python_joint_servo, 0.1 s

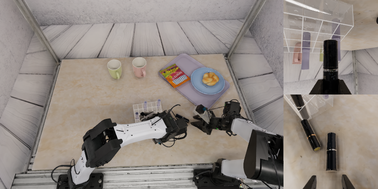R joints -15 81 29 -20 -49 -65, 259 -246 53, 41 67 -63, 85 -53 -2, 34. L joints -69 121 94 -75 -53 75, 260 14 128, 71 40 -58, -49 87 0, 19. Camera -83 26 873, 53 -1 -85, -3 -100 -1
right.servo_j([-0.265, 1.408, 0.499, -0.343, -0.849, -1.131])
right.gripper.move(0.034)
left.servo_j([-1.202, 2.107, 1.643, -1.317, -0.934, 1.317])
left.gripper.move(0.019)

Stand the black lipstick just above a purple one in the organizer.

right.servo_j([-0.260, 1.420, 0.503, -0.331, -0.840, -1.127])
right.gripper.move(0.040)
left.servo_j([-1.203, 2.111, 1.632, -1.306, -0.928, 1.316])
left.gripper.move(0.012)
